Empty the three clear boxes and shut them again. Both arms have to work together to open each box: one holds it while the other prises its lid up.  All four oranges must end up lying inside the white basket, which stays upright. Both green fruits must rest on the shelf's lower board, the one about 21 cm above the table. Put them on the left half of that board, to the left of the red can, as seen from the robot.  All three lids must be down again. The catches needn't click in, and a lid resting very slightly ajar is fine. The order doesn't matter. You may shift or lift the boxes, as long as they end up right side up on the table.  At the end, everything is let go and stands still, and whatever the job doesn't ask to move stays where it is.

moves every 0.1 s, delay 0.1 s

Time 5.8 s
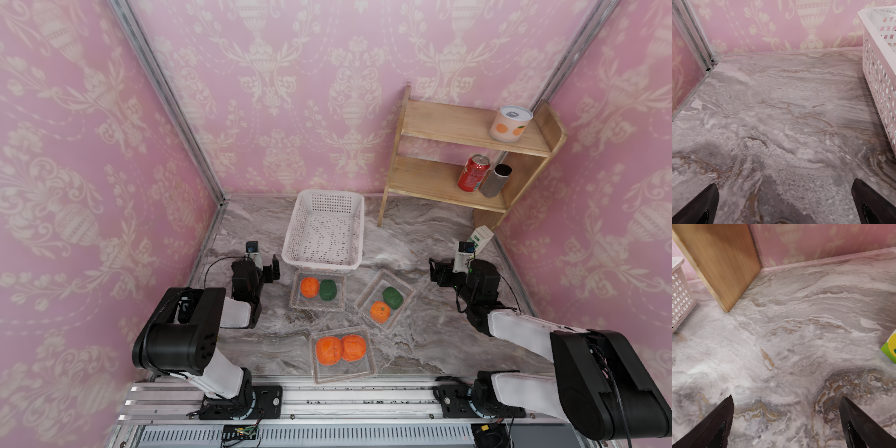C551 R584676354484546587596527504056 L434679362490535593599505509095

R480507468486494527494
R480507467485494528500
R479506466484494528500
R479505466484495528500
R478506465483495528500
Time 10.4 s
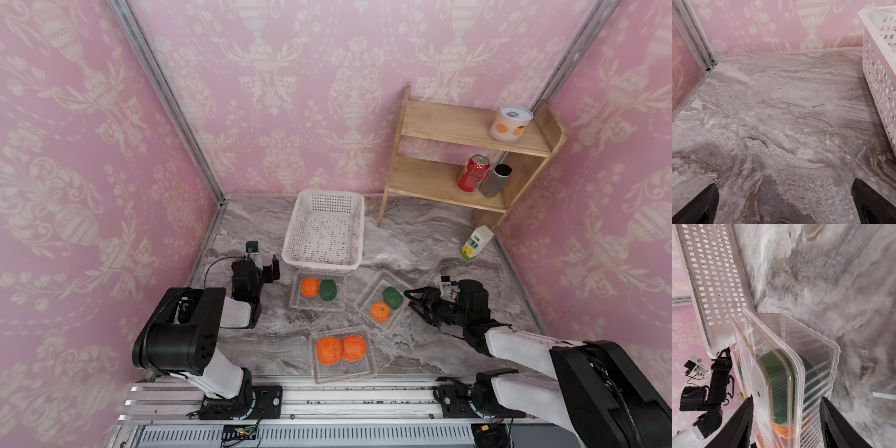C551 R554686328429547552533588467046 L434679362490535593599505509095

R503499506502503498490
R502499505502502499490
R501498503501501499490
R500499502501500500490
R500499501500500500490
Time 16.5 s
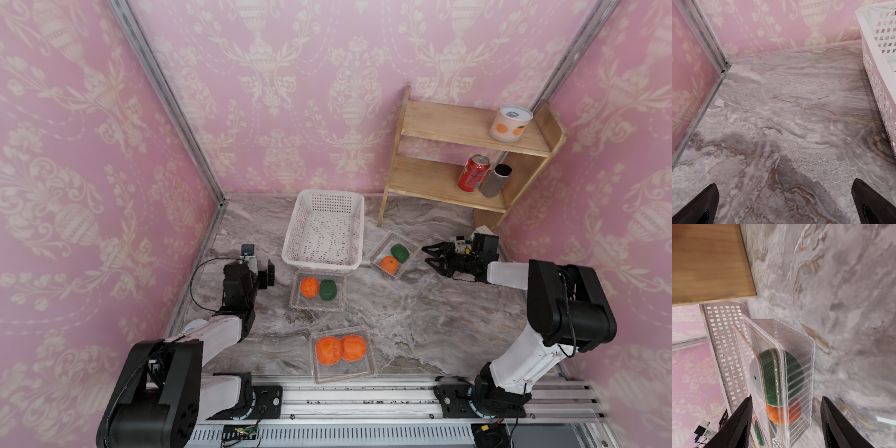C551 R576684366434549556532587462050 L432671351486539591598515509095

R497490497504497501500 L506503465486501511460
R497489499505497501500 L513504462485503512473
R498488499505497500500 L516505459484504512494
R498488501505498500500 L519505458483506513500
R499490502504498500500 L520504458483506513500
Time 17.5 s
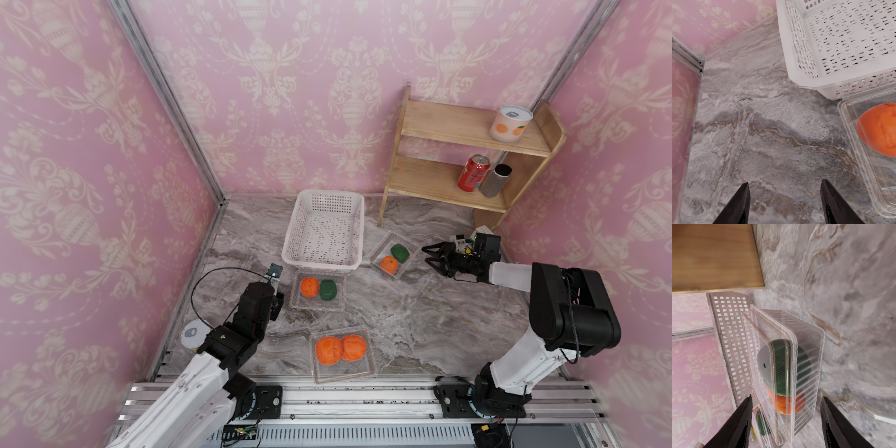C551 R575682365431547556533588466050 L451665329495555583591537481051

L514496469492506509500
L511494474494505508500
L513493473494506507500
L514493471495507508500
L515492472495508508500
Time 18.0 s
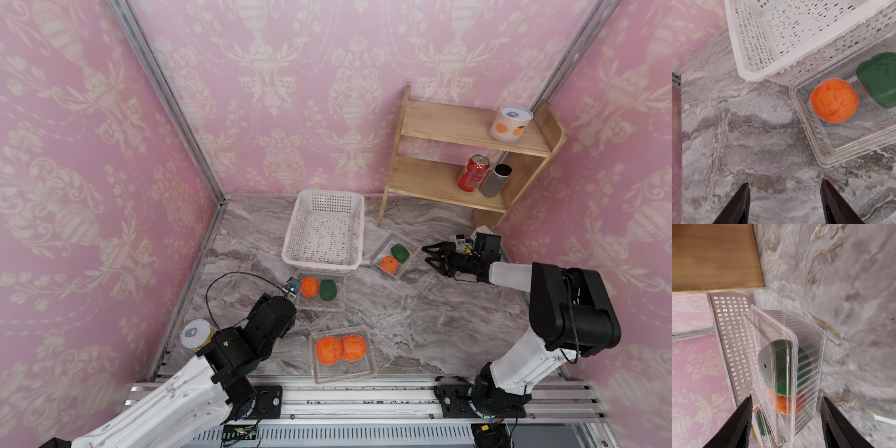C551 R575681366431547556533588467050 L463664317505562578582542462051

L516492471496509508500
L515495471496508510500
R500502499 L513495473497508510500
L514494473499508510500
R500502499 L514493473500508509500
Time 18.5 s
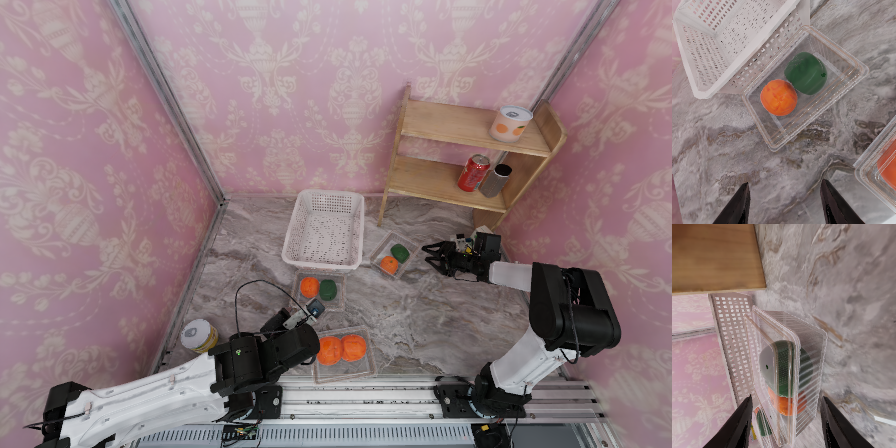C551 R575681366431546556533588467050 L475663305515568572567546442051

L514492474501508509500
L516493473502508509500
L516493474504507509500
L517493473505508510500
L517493474507508509500
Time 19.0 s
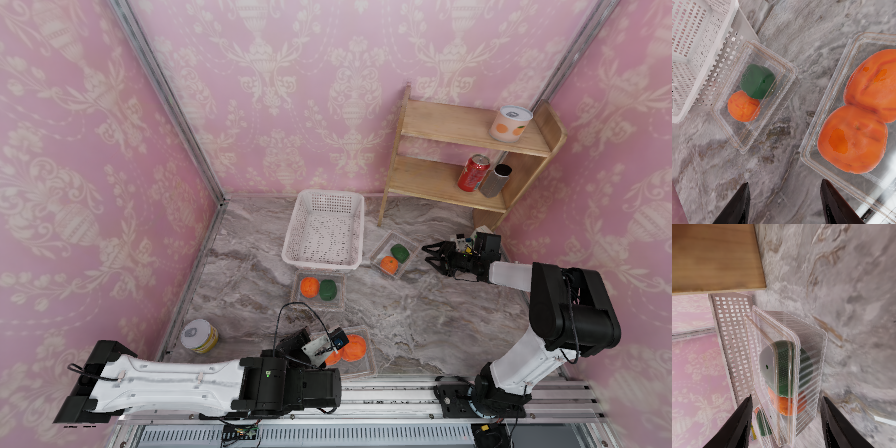C551 R575681366431546556533588467050 L486663292520571568551552431051

L517493474508508509500
L518494474510508510500
L520496474511508510500
L520497475513508510500
L513496484512505508500
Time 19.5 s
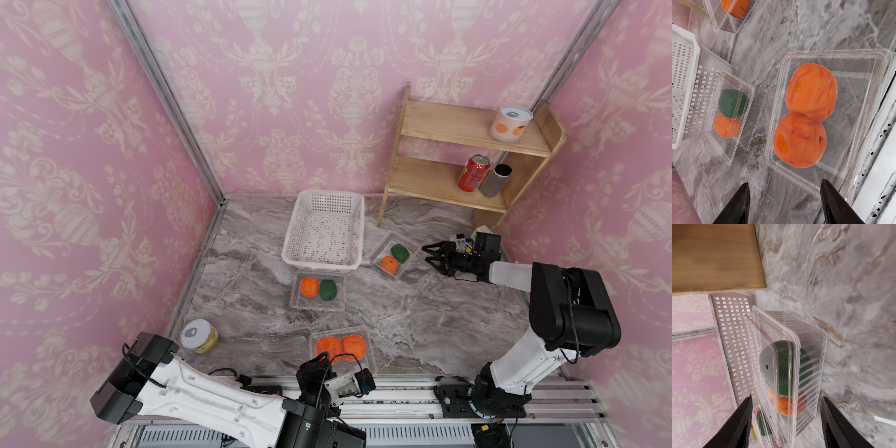C551 R575681366431546556533588467050 L497665278523570568532561427051

L514498485514505508500
L516500485516506509500
L521505483520508511500
L522509484522509512500
L514503493519506509500
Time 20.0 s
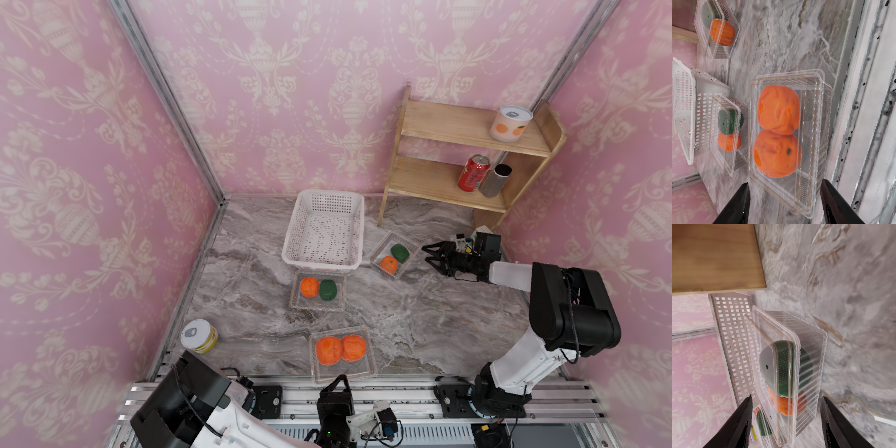C551 R575681366431546556533588467050 L507671266522562576515575435051

L513502499519506508500
L512500503519505508500
L511500503518505508500
L509501504518505508500
L506499506516505507500
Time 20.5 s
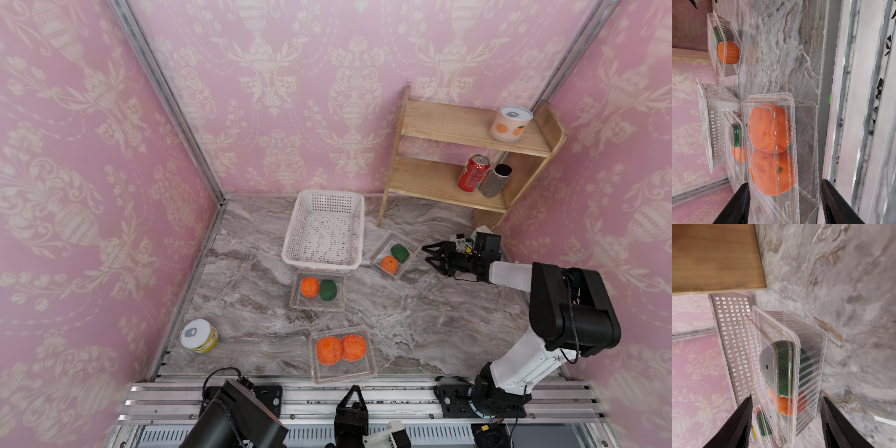C551 R575681366431546556533588467050 L513677264522551583505584447051

L505496506514505506500
L504496506513504506500
L504496506512504506500
L504496506512503506500
L503497507512503506500
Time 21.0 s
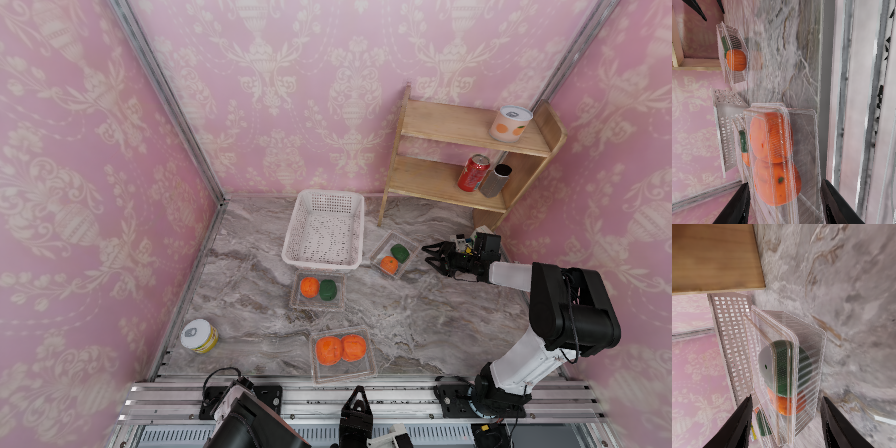C551 R575682366431547556533588467050 L515680264523545586501589454051

L504496507512503506500
L503496508511503506500
L502494507510503505500
L501493506508502504500
L500492506507502504500
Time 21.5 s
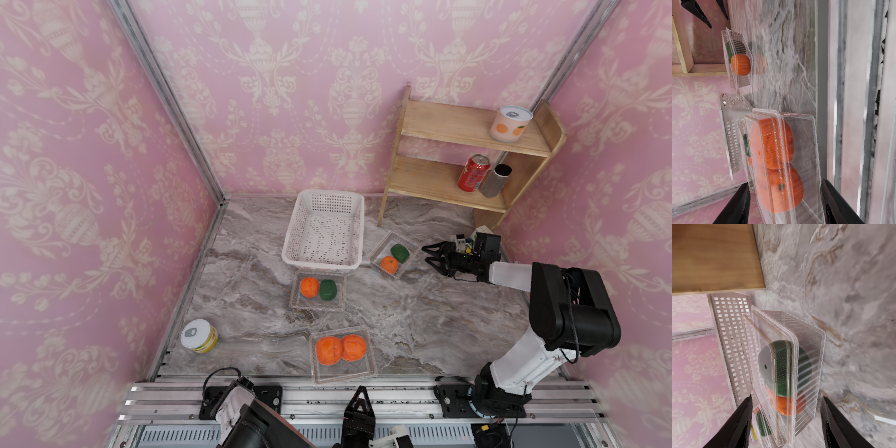C551 R575682366431547556533588467050 L516682264524540588498591459051

L499493506507502504500
L499493506507502504500
L499493506507501505500
L498494505506501505500
L498495504505500504500
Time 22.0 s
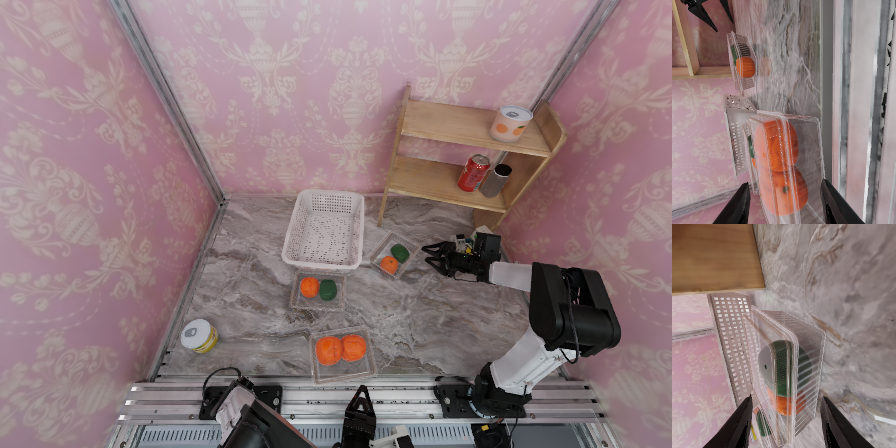C551 R575682366431547556533588467050 L517681265524538589497592462051

L498495502503500502500
L499497501
hold
hold
hold
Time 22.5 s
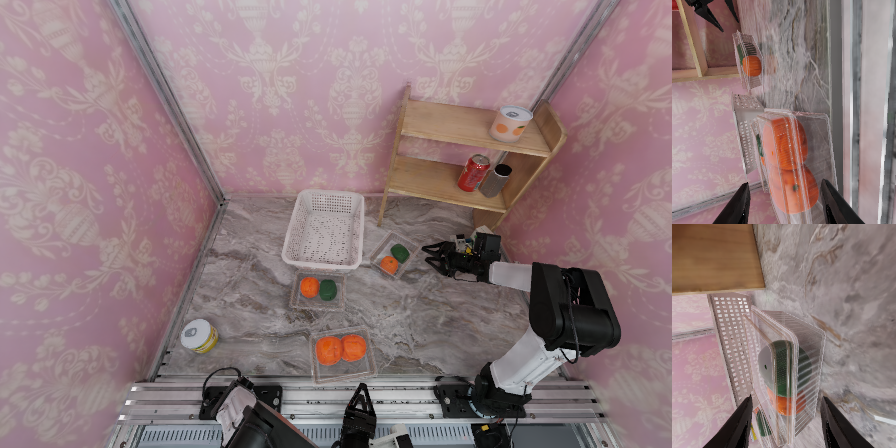C551 R575682366431547556533588467050 L516680266523535591494594465051

hold
L502504506
L503506513
L504508516
L504508516
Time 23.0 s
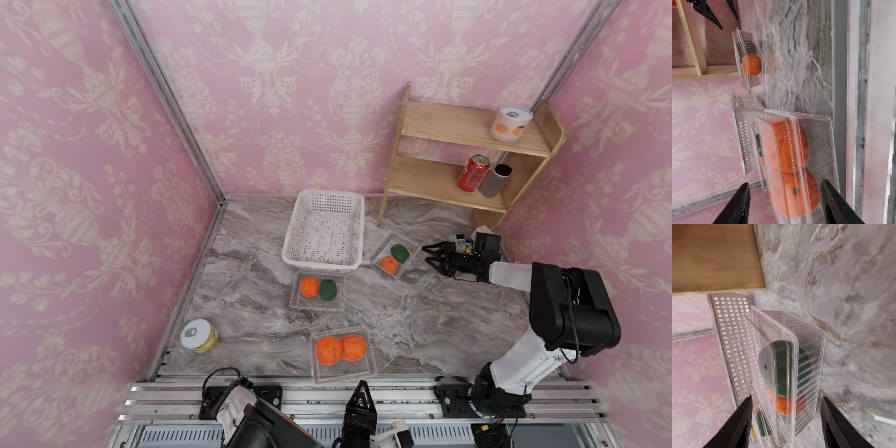C551 R575682366431547556533588467050 L516681268522535591494594466051

L505506511
L506504509498503498500
L507502509498503497500
L507500509498502496500
L507497505498502496500
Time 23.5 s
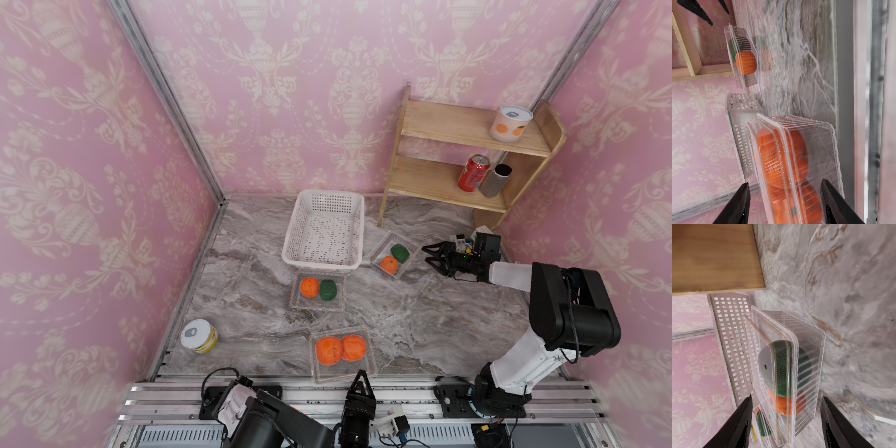C551 R575682366431547556533588467050 L517685274520535591491594466051

L506496501498502496500
L504495499498502496495
L503495499498502496495
L503494499499502496490
L502494499499501496490
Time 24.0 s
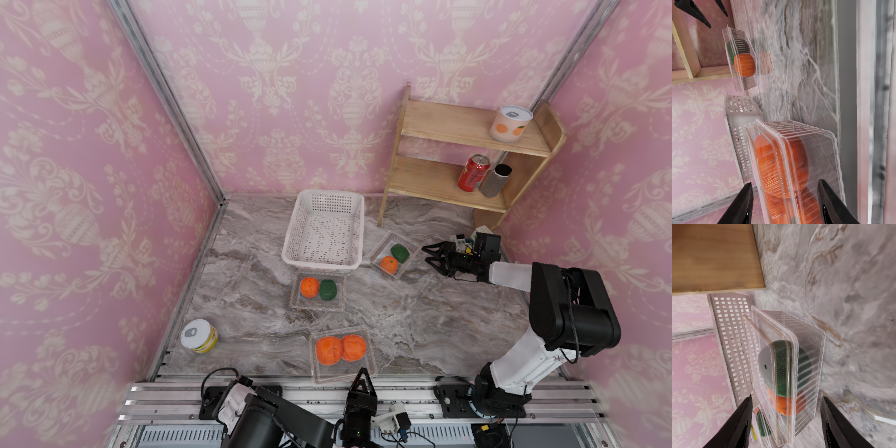C551 R575682366431547556533588467050 L518685275521536591490593465043

L503495499499501496490
L502497499499501497490
L500499500500501499490
L500500500500500500490
L500500500500500500490
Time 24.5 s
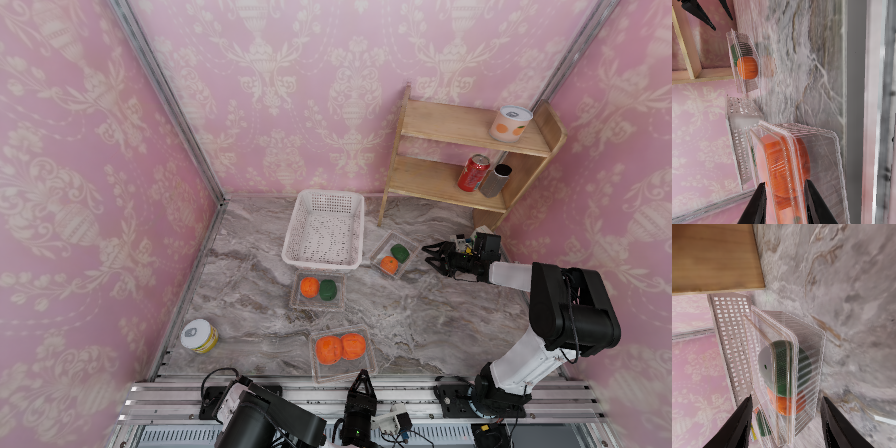C551 R575682366431547556533588467050 L518684275524536590494593465025

L500500500500500500490
L500500500500500500490
L500500500500500500495
L500501500500500500495
L505501500500503500495
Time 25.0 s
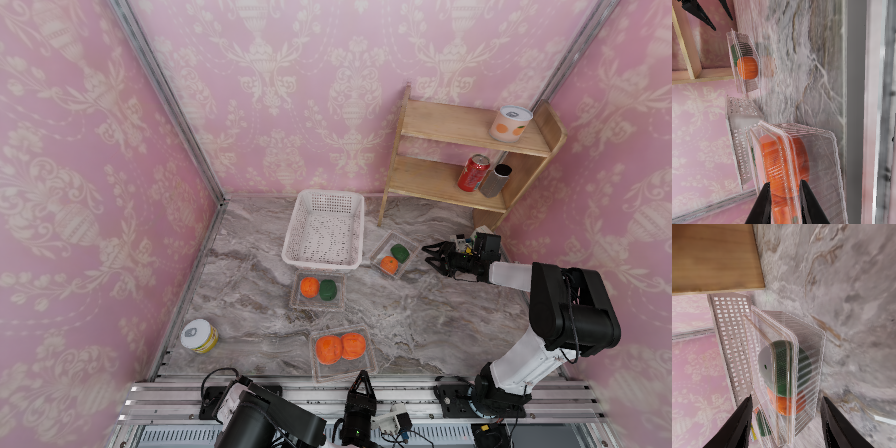C551 R575682366431547556533588467050 L518684275524536590494593465021

L509501501500506500505
L513500501500508500500
L516500501499509499500
L519500501499509499500
L519500501499509499500
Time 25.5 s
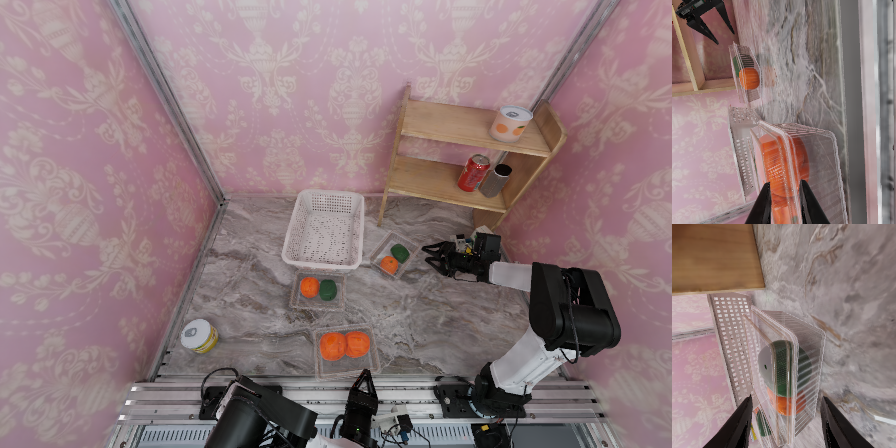C551 R575682366431547556533588467050 L521684276531536588490593466021

L520500500499510499500
L520500500499510499500
L521500499499510499500
L523499498498510498500
L523499498498510498500
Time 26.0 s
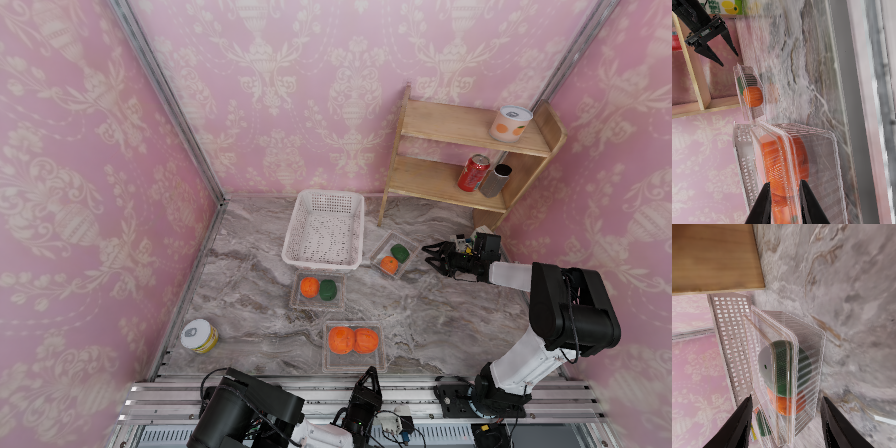C551 R575682366431547556533588467050 L525684277540535585484594469021

L522499499497511497500
L523499499497512497500
L524499498496513497500
L524499498496514497500
L522499499496515497500
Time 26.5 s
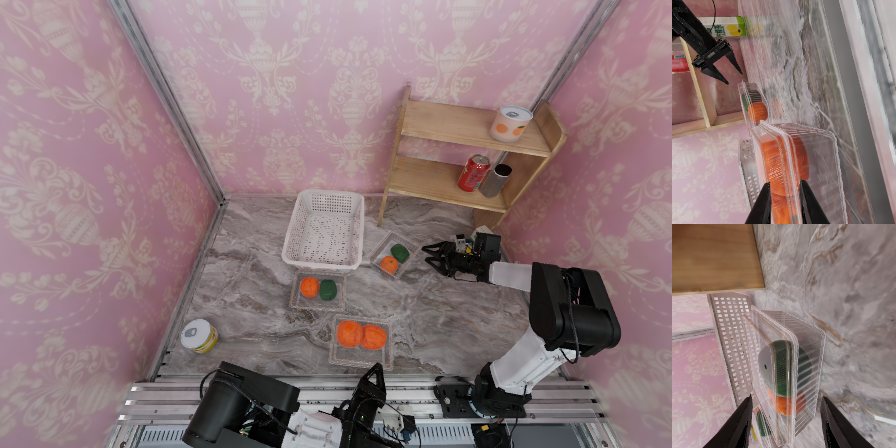C551 R575682366431547556533588467050 L528684279547534581481594471021

L520499501496517497500
L520499501495519497500
L521498502495522497500
L522499502496524498500
L523498502496526498500
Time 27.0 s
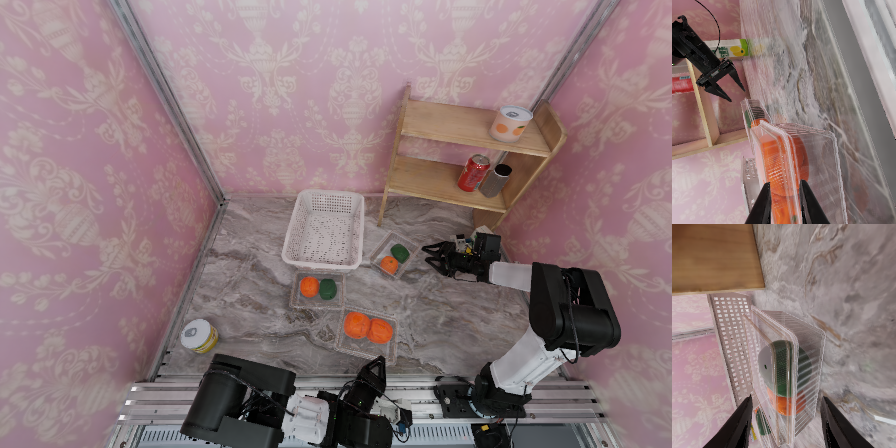C551 R575682366431547556533588467050 L530684284558535573476594474021

L523498501496528497500
L523498500496530497500
L523498499497531497500
L523498496497531498500
L522499493498532498500
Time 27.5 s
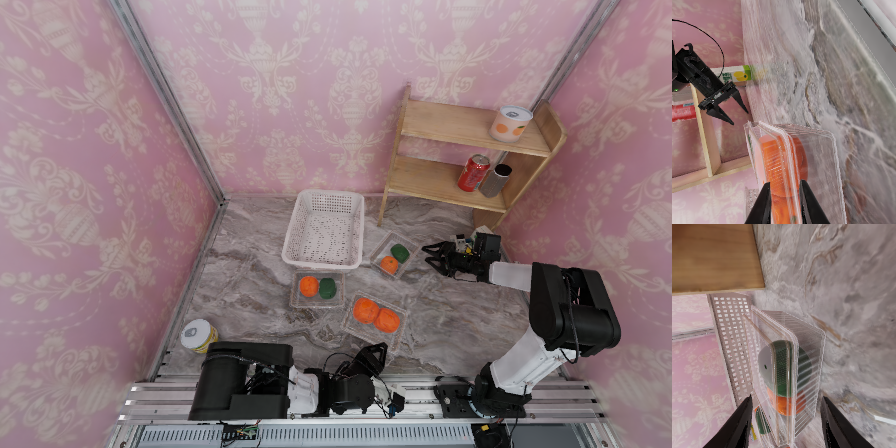C551 R575682366431547556533588467050 L533684291571537560472593477021

L521499488498532498500
L519500484498532498500
L518500481498532498500
L517500480498532498500
L516501481498531498500
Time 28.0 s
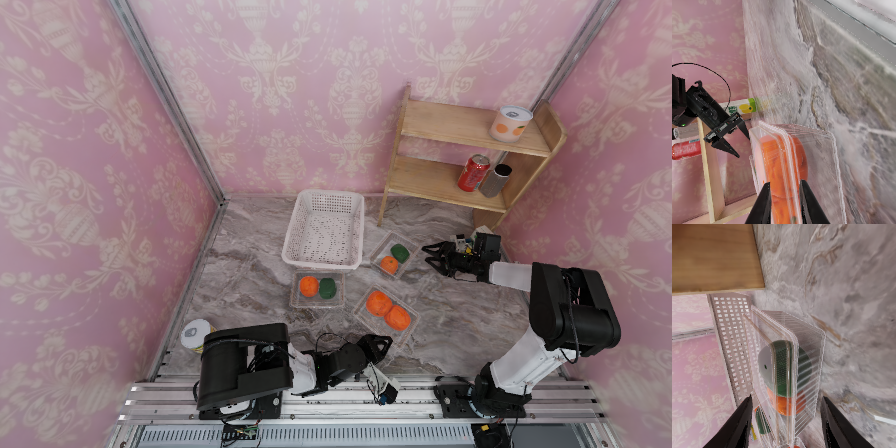C551 R575682366431547556533588467050 L536684294584538540466593483021

L516501482498531498500
L517501482498531498500
L518501483498531498500
L517501484498531498500
L516501485498531498500
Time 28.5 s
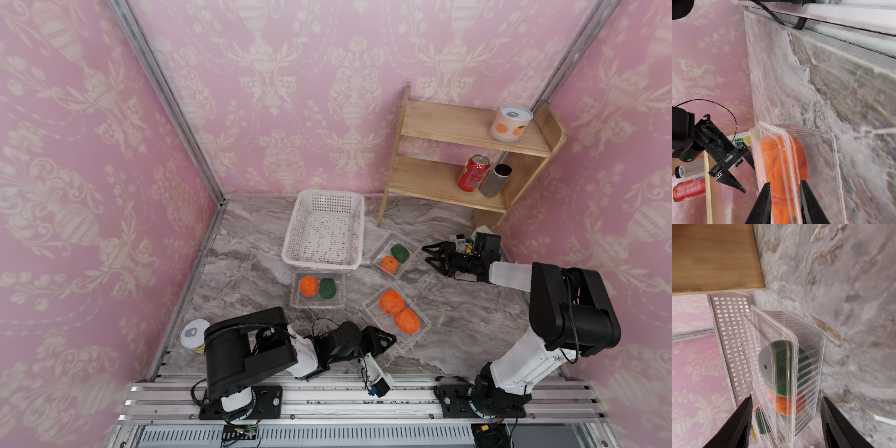C551 R575682366431547556533588467050 L539683295591538517463593491021

L514501485498530498500
L513501485498529498500
L510502484498525498500
L509502485498524498500
L508502487498523498500
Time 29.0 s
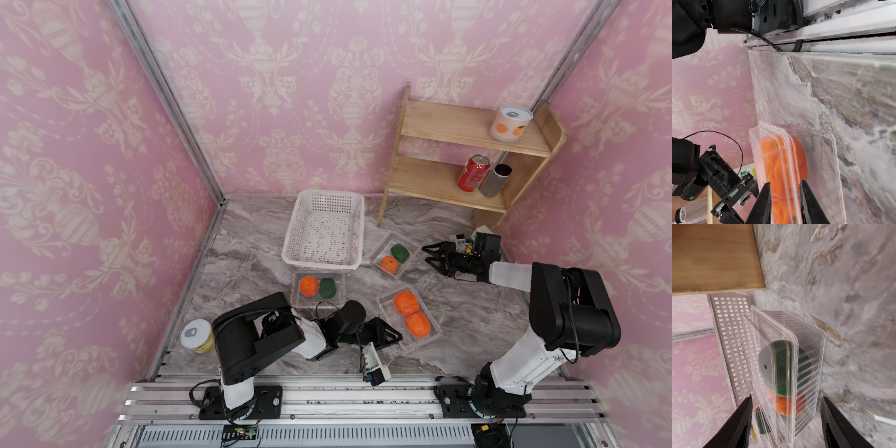C551 R575682366431547556533588467050 L543683296592538494462593501021

L506501488497520498500
L504502487497515499500
L502502485497512499500
L502502486497510498500
L502501487497509498500
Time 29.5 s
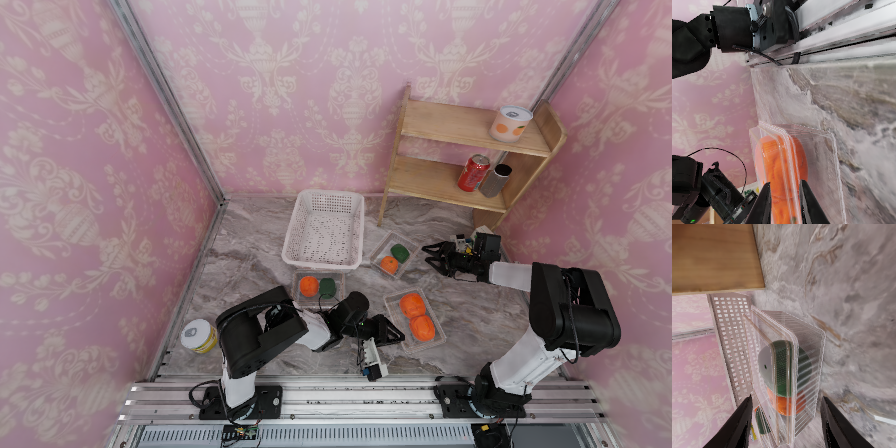C551 R575682366431547556533588467050 L544683296591538485462592504021

L502502488497508498500
L502501490498507499500
L501501493498505499500
L500501495499503499500
L500500497
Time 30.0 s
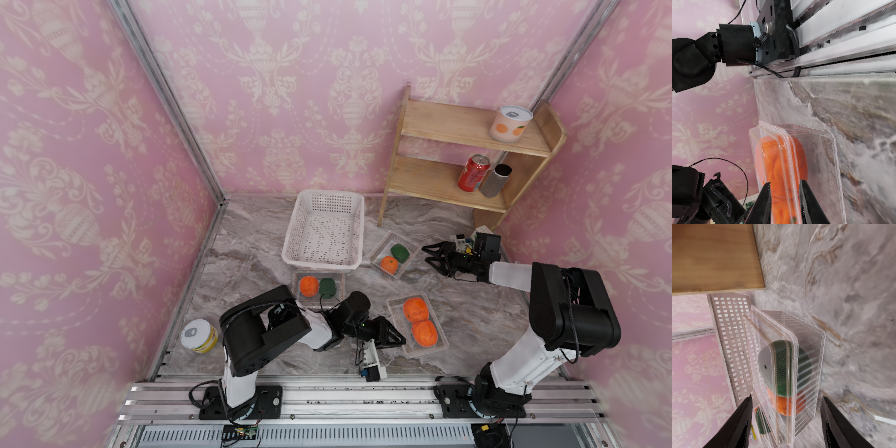C551 R575682366431547556533588467050 L545684294591537478464593505021

hold
hold
hold
hold
R501500496502497497500 L500500501500499500530
R502499492504495494500 L500500501500499500530
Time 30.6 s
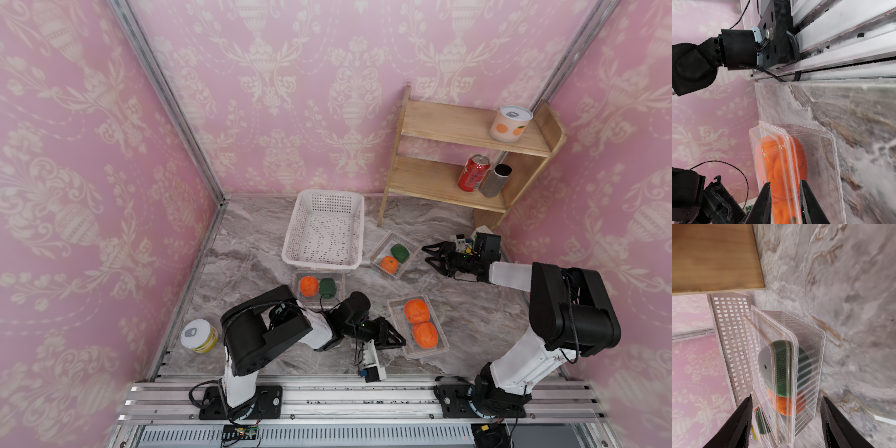C551 R575682366431547556533588467050 L545684293590536477464593505026

R503498487506491490500 L500500501500499500518
R504496484508488487500
R504492482511486485500 L487495504
R505489481513484483500 L474490507
R506488480514482482510 L470487507498497501500
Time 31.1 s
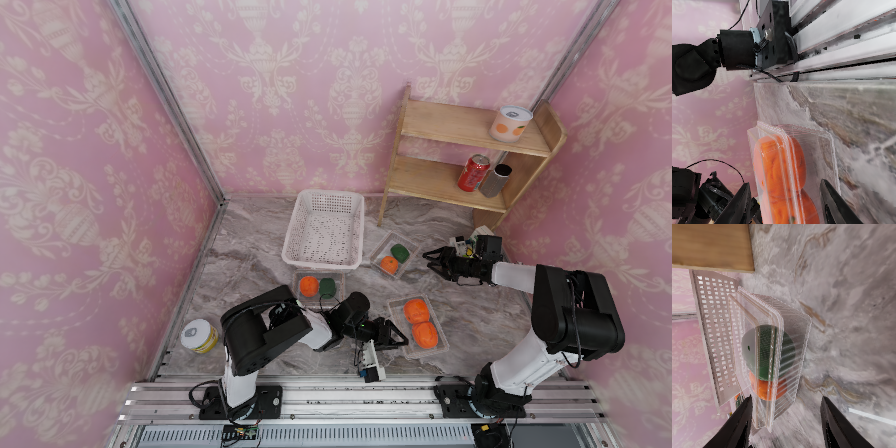C551 R576683359431553549548585476050 L542685294590538478462592503050

R507489479515480481510 L474480506497494500500
R507490479515479481506 L484482502494492500500
R507489479515479481500 L487490500490489502500
R507489478515478481500 L489494503488486503527
R507489478515478481500 L491494505487483503527
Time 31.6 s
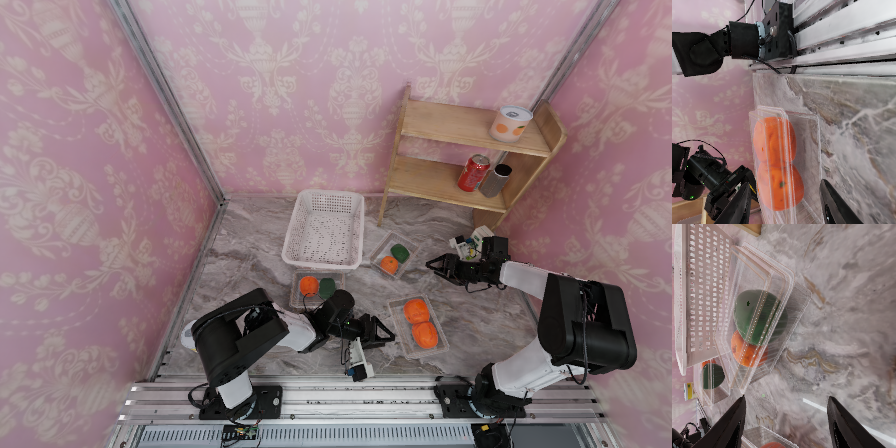C551 R578683351432561541567574500060 L534682295591538483460591492062

R508489478515477482500 L494491506488482502515
R508489478515477483500 L496490508488481501500
R508490478514477484500 L498490507488481500500
R507490478514477485500 L498490507488481500500
R506490479513477485500 L499490507489481499500
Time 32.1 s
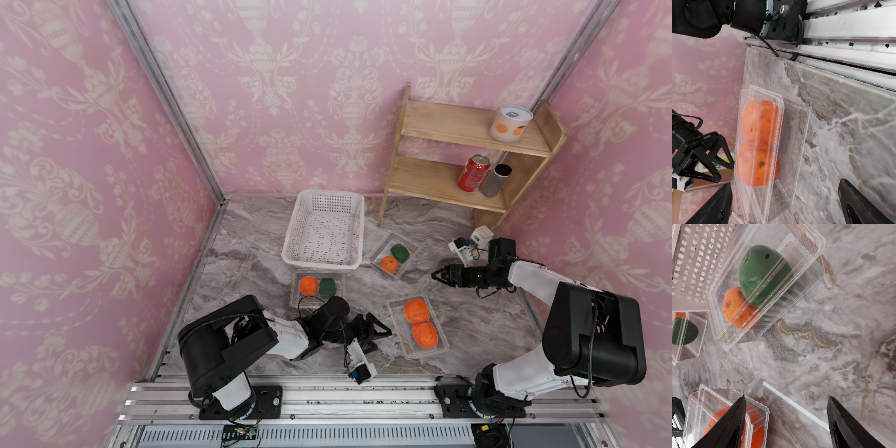C551 R581682342435568533576558529060 L531682296591542495459586469076

R506489479513477486500 L499489508489481498500
R506489479513477487500 L499490508489480498500
R507490479512477488500 L500490508489480497500
R506491478512477488500 L500489508490480496500
R505491478511476488500 L500489508490480496500
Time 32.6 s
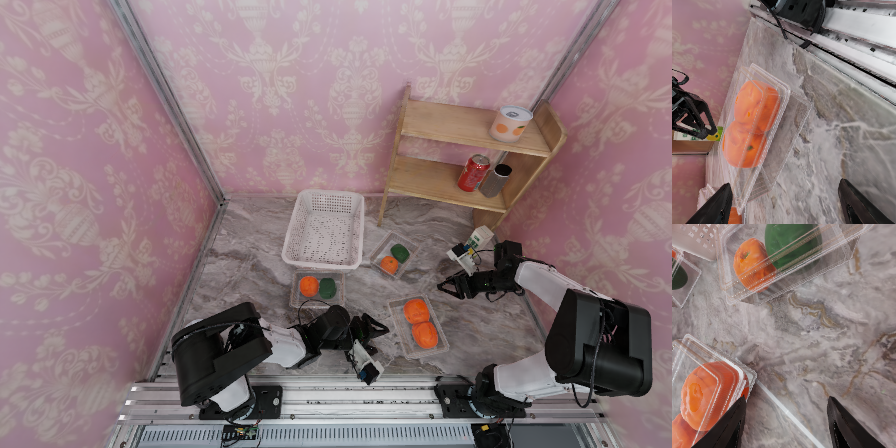C551 R583682336437573526573543553060 L531683296590544506464579450076

R505491477511475488500 L500489509491479495500
R505491476511475489500 L501488509491479495500
R504492476510475490500 L501488510491479494500
R503493475509474490500 L501488510491479494500
R502494475508474491500 L501488510492479493500
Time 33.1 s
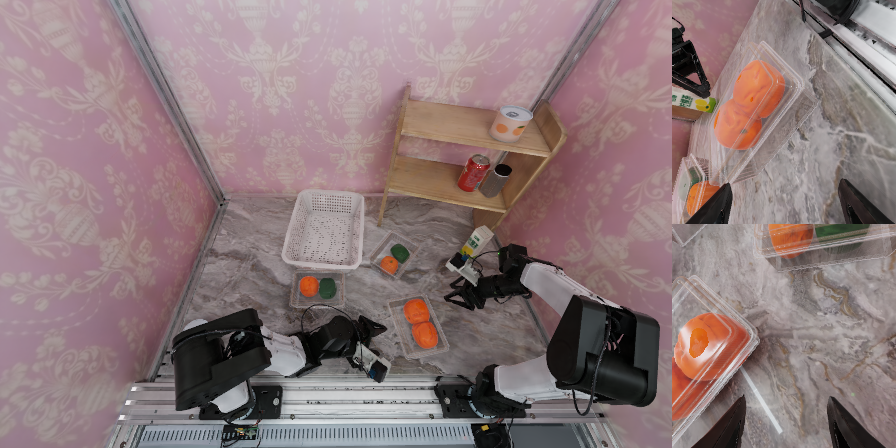C551 R586682328442579519559526576060 L531684296587546518476571433076

R502495475508474491500 L501489510492480493500
R501496476507474492500 L502490510493480493500
R500497476506475493500 L502491510493480493500
R498500475505475494500 L504493510493481493500
R496501475504476495500 L505494511493481493500
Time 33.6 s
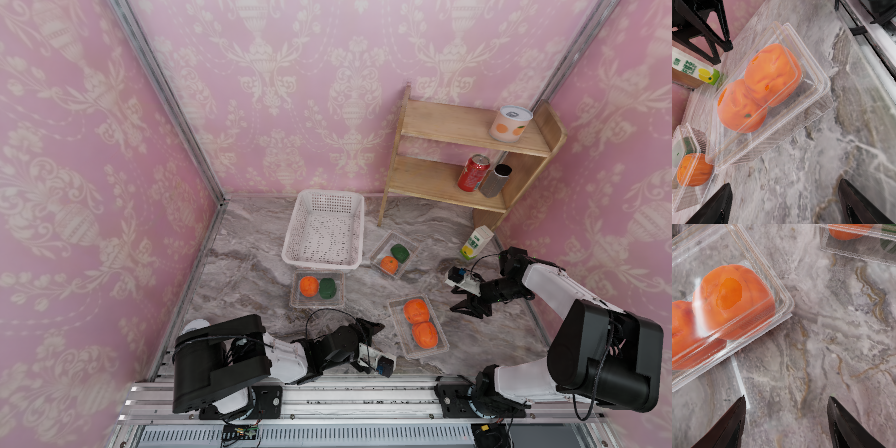C551 R587683322447584509533511594060 L531685297583546531494562422076

R494503475503476495500 L507495512494482493500
R492504475502477496500 L510492511495482493500
R490505476501477496500 L511492511496484493500
R489506476500478497500 L511492510497485493500
R489507478500480497500 L509494510497487494500
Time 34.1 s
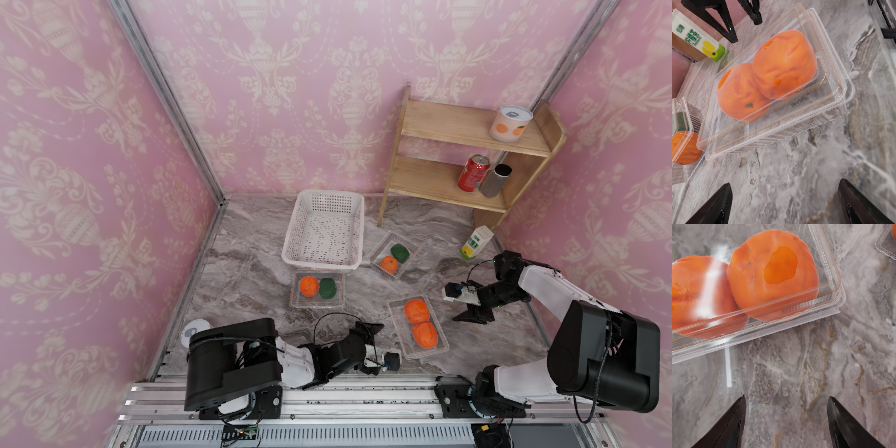C551 R586686317451587502511504599060 L533687298579547540509556418076

R490507480499483498500 L507494509498489495500
R492506484499485498500 L507492508499491495500
R494504488500488499500 L506491507500492496500
R494504489499490499500 L505492505501494496500
R493505488498491500500 L504492505501495497500
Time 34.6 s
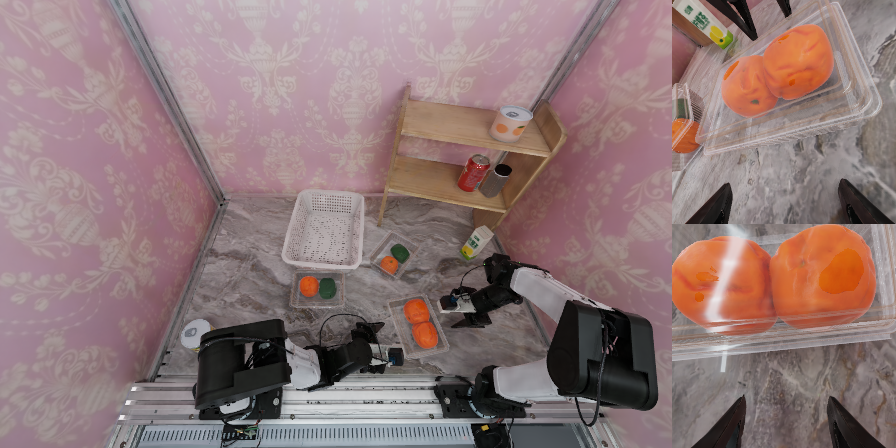C551 R584689313454589495492502600060 L535687299576546546518552417076

R492506488498491500500 L504493505502496498500
R493506488498491500500 L504491505502497497500
R495503490498494500500 L504491504502498498500
R496501491497496500500 L504493503502498498500
R497499492497497500500 L503494502
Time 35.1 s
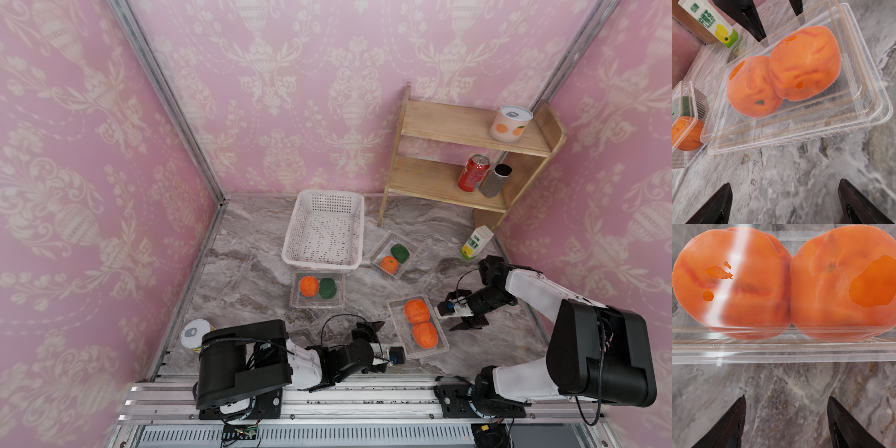C551 R583692312456589493485501599060 L535686300575545548521553418076

R496499491496498501500 L501496501
R496499491496498501500 L500498501
R496499491496498501500
R497498491496498501500
R498498492497499501500
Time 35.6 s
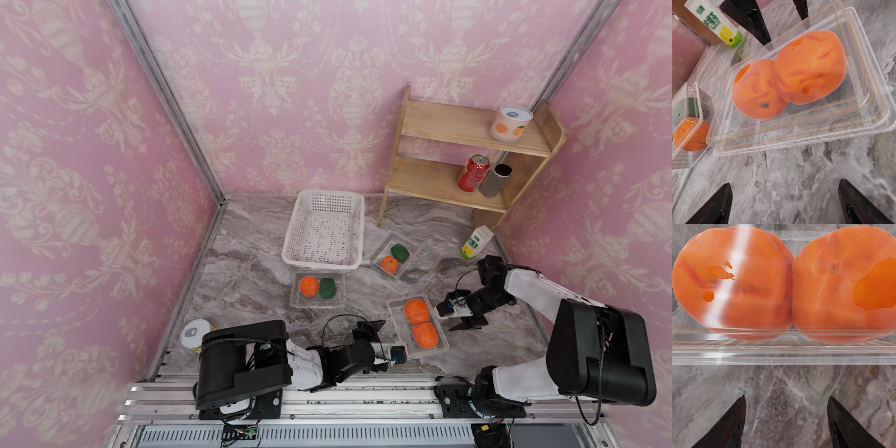C551 R582692311456589491483501599060 L536686301575545549522554418076

R499499494
R499499496
R499499498
hold
hold
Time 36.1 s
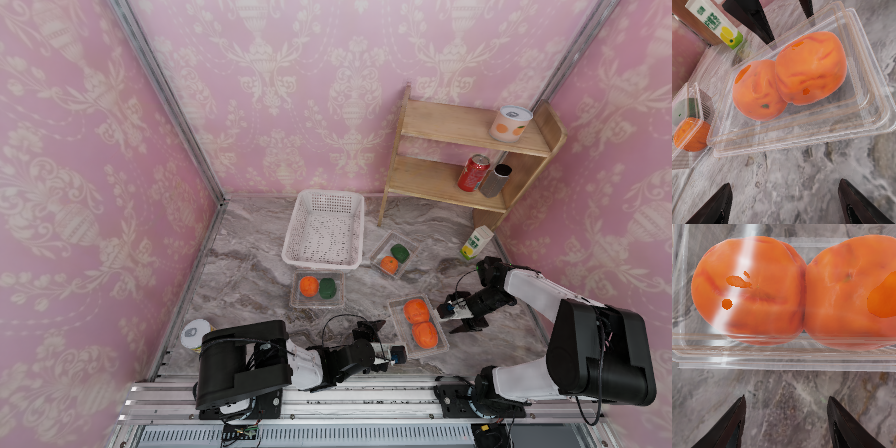C551 R582691309456589489482504598060 L536686301575544549522554418076

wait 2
R492509498 L505503500
R485516496 L508506500
R485517498 L509506501
R488513506503502500500 L512509501
R490512511504503500500 L514509501
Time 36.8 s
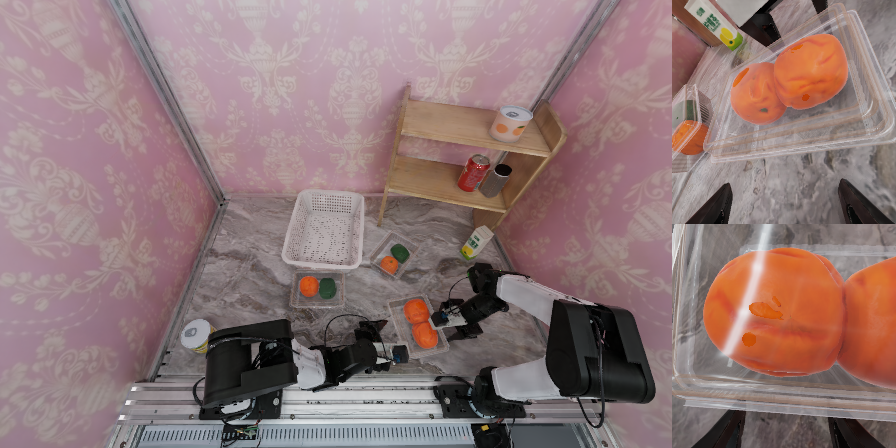C551 R578696305456589484479507598060 L537687301575544549522553418076

R490511511504503500500 L514508501
R492511509503503501500 L512506501
R493510510503504501500 L510504500
R494510510503503502500 L511503501
R494507510502503502500 L510505501
